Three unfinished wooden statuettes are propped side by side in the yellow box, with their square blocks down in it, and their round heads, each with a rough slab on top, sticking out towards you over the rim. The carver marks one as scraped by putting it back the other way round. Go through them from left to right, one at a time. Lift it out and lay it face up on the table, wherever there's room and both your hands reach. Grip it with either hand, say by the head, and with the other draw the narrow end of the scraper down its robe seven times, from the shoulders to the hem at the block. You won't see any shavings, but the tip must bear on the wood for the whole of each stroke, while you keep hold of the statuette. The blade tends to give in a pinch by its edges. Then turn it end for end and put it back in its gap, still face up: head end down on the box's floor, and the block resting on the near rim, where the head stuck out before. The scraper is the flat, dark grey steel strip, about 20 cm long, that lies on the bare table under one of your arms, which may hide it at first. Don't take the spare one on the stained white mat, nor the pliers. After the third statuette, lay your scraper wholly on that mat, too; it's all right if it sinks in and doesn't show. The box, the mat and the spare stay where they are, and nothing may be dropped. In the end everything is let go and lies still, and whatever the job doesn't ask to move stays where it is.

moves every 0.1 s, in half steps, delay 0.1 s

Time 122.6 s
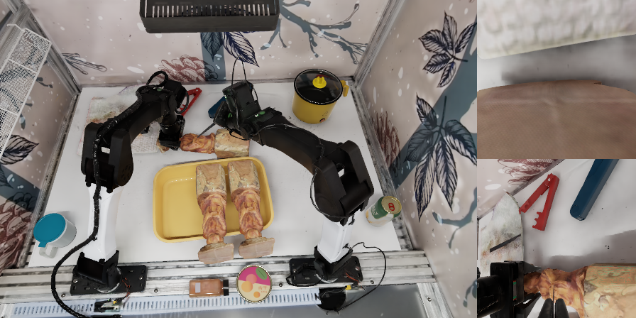C560 R488680393455565561579560494001 L446717393500600508508492599053

R573510481496496493499
R571506478494496492499
R544480478494496492499
R524458477492496492499
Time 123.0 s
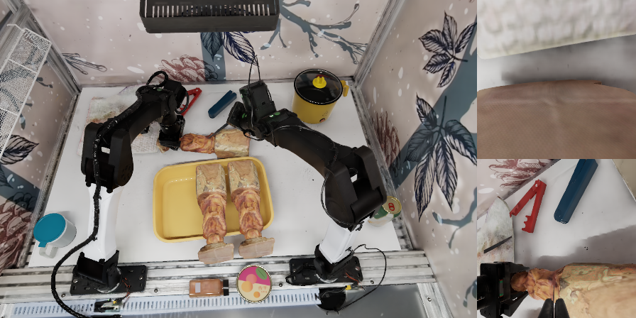C560 R497680393456566560580560493001 L446717393500600508508492599053

R524444479494496492499
R529432482499496498500
R552432482 L502500500500500500538
R568428482501496504500 L502500500500500500538
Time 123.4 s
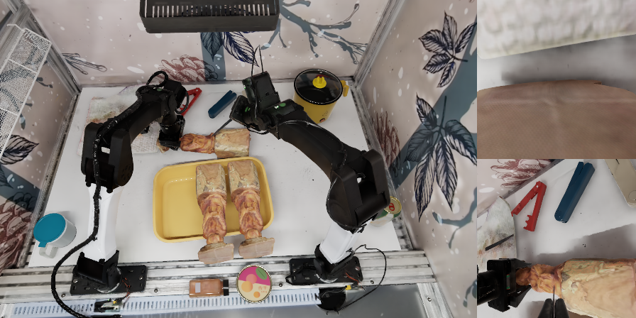C560 R500673392457569558581557492001 L446717393500600508508492599055

R555436487503496505500 L501500502500500500532
R557442485504494509499 L501500506
R562450482506494510500 L502500509
R558458481505494512500 L502500509
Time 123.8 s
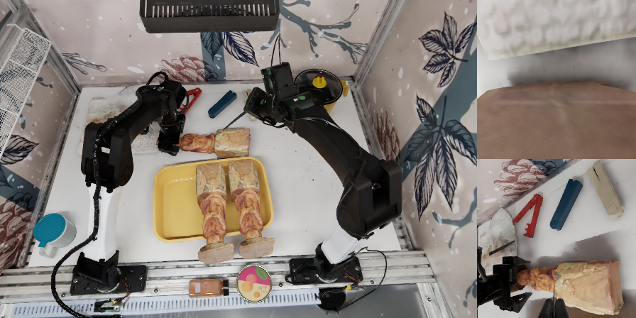C560 R510665392457568560580559490001 L446717393499600506508494599090

R573466481505496512500 L501480504
R574478477503496511500 L500462498500500500500
R570490476502494511500 L498452493
R574492477501496513500 L504436484498498501500
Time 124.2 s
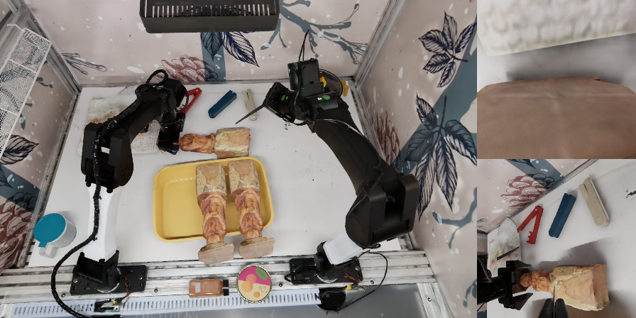C560 R524660392456564563576564489001 L446713394500600507508493599090

R572490474501494513500 L510426476497496503500
R568490473503494513500 L512420474499494506500
R568488473503496511500 L537424476504494507500
R568488473503496511500 L553432478508492508500
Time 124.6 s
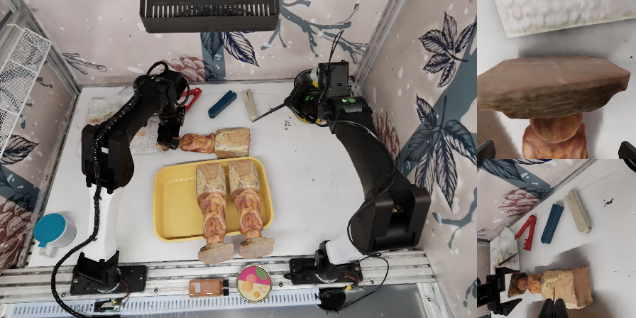C560 R536659391456562565573567486001 L449705392499600507508493599090

R558490475503496511500 L554448480508492508500
R551492477504496509500 L562460480508492508500
R536496478502496509500 L558472483508492508500
R529494480502496507500 L553486484506492510500
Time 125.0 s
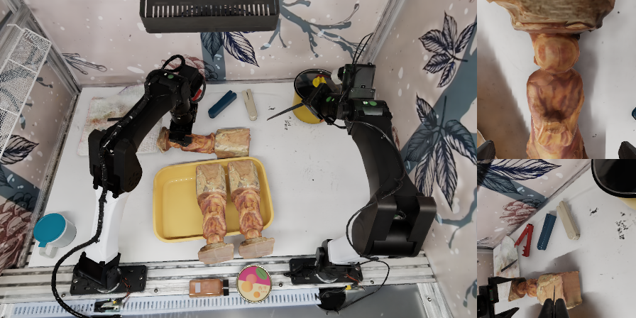C560 R548658391456559567570570484001 L460696390497599513508487599090

R525494481503496505500 L543500486504492509500
R511494482503494505500 L533514490500494508500
R500494484503494503500 L522522493498494508500
R494494484503492503500 L519522498498496508500
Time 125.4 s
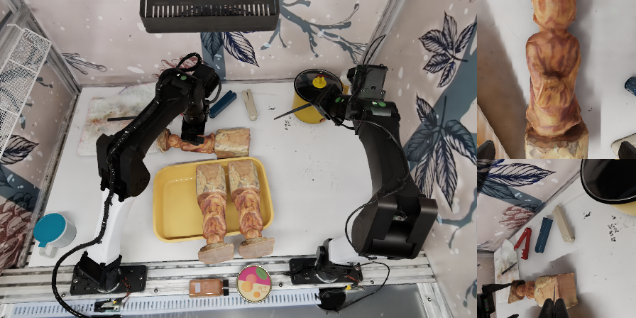C560 R553658391457559568568571482001 L469691388496598518508482598090

R494494484503492503500 L515520499498498508500
R494494484503492503500 L515520497499498506500
R494494484503494503500 L515520496499498506500
R495496486 L514522495499498506500
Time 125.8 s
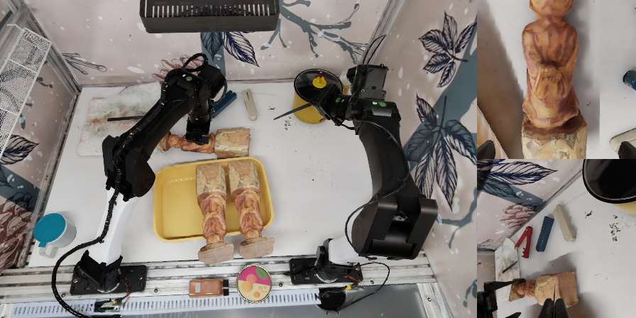C560 R552657390455558568568571484001 L472691388496598520508480598090

R498498491 L515520499
L510522500499500506500
L506522501497498505500
L499526498497498505500
